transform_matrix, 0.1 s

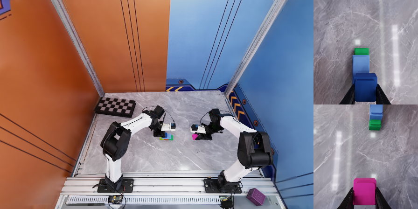R 275 -197 80, -2 57 -82, 100 1 -1, 31. L 294 22 72, -4 -44 -90, -100 3 3, 31. Camera -121 59 900, 64 1 -77, 1 -100 -1
right matrix: 0.000 1.000 -0.016 0.275 0.823 0.009 0.568 -0.197 0.568 -0.013 -0.823 0.080; gripper: 0.031
left matrix: -0.011 -0.999 -0.043 0.294 -0.899 0.029 -0.438 0.022 0.439 0.034 -0.898 0.072; gripper: 0.031

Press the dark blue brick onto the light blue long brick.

right matrix: 0.001 1.000 -0.017 0.275 0.823 0.009 0.567 -0.197 0.568 -0.014 -0.823 0.080; gripper: 0.019
left matrix: -0.004 -0.999 -0.043 0.296 -0.900 0.023 -0.435 0.017 0.436 0.037 -0.899 0.070; gripper: 0.019
